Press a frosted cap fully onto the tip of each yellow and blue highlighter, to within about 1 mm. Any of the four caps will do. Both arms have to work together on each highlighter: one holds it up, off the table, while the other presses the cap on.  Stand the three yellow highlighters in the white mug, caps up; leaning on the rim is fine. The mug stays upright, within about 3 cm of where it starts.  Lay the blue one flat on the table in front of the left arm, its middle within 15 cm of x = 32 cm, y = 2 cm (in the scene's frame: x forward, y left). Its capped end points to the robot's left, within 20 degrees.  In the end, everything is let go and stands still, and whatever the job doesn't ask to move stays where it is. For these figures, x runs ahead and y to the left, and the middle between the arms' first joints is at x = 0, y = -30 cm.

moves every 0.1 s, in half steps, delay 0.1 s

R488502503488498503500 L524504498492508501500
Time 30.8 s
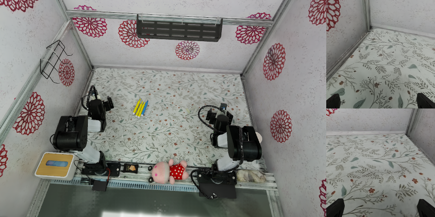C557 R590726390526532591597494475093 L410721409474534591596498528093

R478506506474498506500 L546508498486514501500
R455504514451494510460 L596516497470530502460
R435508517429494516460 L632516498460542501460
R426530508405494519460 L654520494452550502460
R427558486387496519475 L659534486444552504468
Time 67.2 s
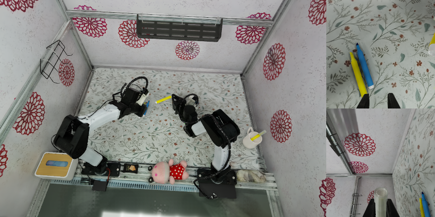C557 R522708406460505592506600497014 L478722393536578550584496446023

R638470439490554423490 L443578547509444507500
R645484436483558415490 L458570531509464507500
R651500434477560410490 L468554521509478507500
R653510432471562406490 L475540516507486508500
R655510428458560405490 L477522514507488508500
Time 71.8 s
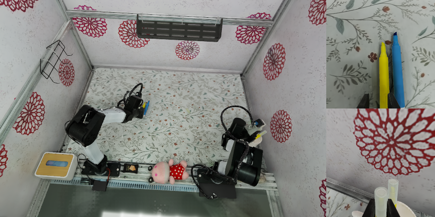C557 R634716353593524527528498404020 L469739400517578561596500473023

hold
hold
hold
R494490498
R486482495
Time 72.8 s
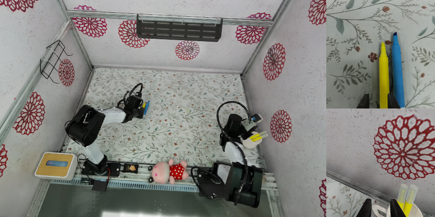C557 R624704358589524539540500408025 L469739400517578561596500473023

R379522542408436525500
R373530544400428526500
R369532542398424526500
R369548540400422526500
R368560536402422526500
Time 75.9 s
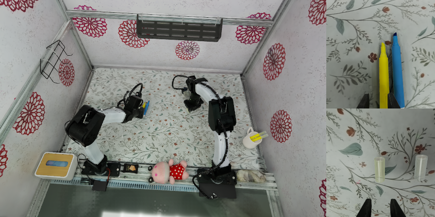C557 R550737397500600497589501545025 L469739400517577561596500473023

R482550531 L506546498
R484536523506498502500 L502548498
R486526521508498501500 L500542498
R487516515508498501500 L500528502
R491510511 L500520502
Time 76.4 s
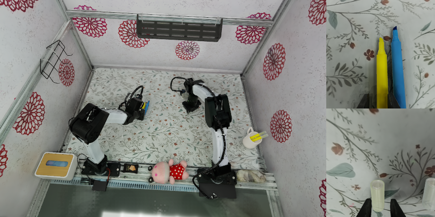C557 R549746400500600496589502546025 L470744399517577561596499473023

R492506507 L500518500
R492504507 L500518498
R492504507 L498520498496496504500
R492504505 L498520496496498504500
R494504504 L498516498
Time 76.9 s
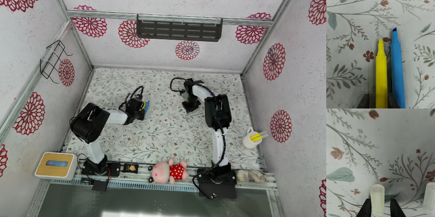C557 R549746400500600497589501546025 L470745400517577562597499474023

R496504502 L498508500
hold
hold
hold
hold
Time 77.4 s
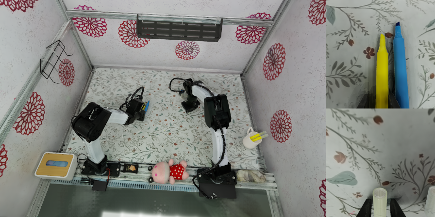C557 R548747401500600498588501547025 L470747399516578561597500474023

hold
R500500500500500498475 L502498502500500500476
R500500500500500498475 L502498502500500500476
R502498500500500498486 L502498502500500500486
R502498500500500500486 L502498502500500500486
R502498500500500500486 L502498502500500500486
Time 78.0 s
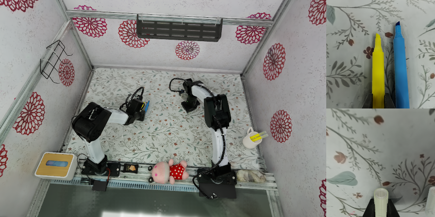C557 R548747401500600498588501547015 L470747399516578561597501475014

R500480500 L502496502
R502464500 L500492502
R492436505509512509490 L500484500
R483410509521524518490 L500478498
R463400517543550539490 L500464498
R448396522562570555490 L502450498
R433406535576586568490 L508436495504508498490
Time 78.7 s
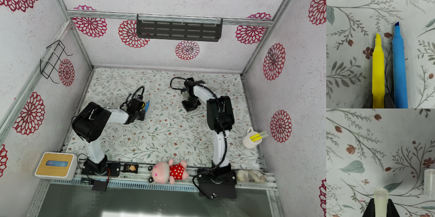C557 R546740398494600505594504535015 L470745399515579560597501474014

R420410556584592576490 L513430491504514498490
R413408571585590586490 L521432482502526498490
R414396581586588594490 L530432476500538500490
R418380587577578612490 L540432467498548500490
R422366586570566627490 L547430462498554500490
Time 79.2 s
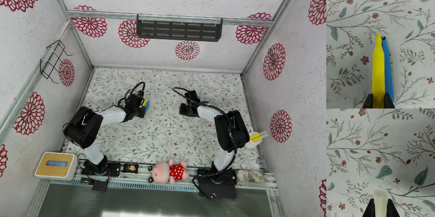C557 R535736396473584548593535491015 L473734399522577560594500465014

R424354580567556639490 L551430458498558500490
R421346570568546645490 L551430456498560500490
R416346557565536641490 L549432454498560500490
R419354542563532640490 L547432454500560500490
R423362520553520614490 L543438455500554498490
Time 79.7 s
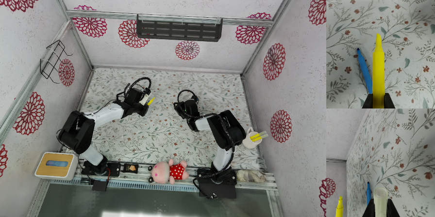C557 R522729404453542578545587480015 L482722394538578550579501439014

R432364505547510589490 L537444457500548498490
R452374496539504563490 L527456462498538498490
R469394494531502542490 L522462468500532498490
R488422501522502526490 L514472475500522498490
R498442504517502517490 L508478479500516496490
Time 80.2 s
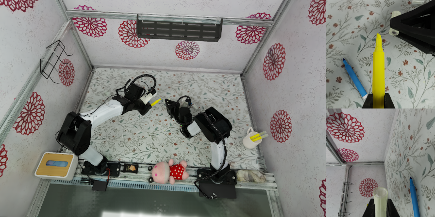C557 R509718404446510584508599493015 L487715390547578540564500423014

R504452506515504513490 L507480483502512496490
R504454506515504511490 L505478488502510496490
R504454506515502511490 L505478490502508494490
R502456504515502509490 L505478490502508494490
R502460504513502509490 L506478494504506494490
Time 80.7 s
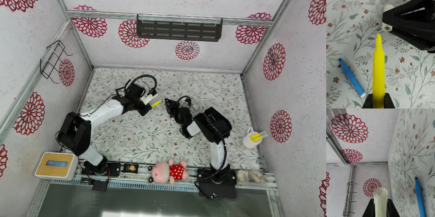C557 R509716404447507584505600494015 L488715388549579537561500421014

R502468504511502507490 L504482496504504496490
R502476504508502505490 L502490500
R502484502
R500490502
R500496502
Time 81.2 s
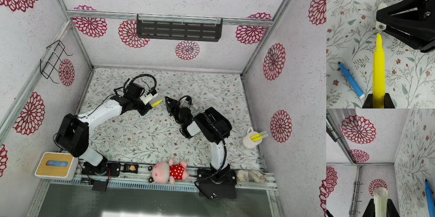C557 R510712404447501585501600500015 L488712388551577537559500419014

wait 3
R494496498500498498490
R488494495500496498490
R488494495
R488496495
R490498495
